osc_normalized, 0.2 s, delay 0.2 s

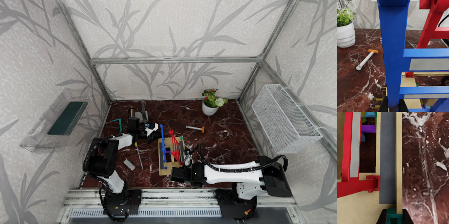R 122 -47 93, 49 4 -87, 8 -100 0, 16. L 312 96 142, 8 -97 -21, -100 -8 0, 10. Camera -119 46 888, 64 1 -77, 0 -100 -1

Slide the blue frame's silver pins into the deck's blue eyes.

[0.000, 0.000, 0.000, 0.000, 0.000, 0.000, 0.84, -0.016, -0.004, -0.003, 0.000, 0.000, 0.000, 1.00]
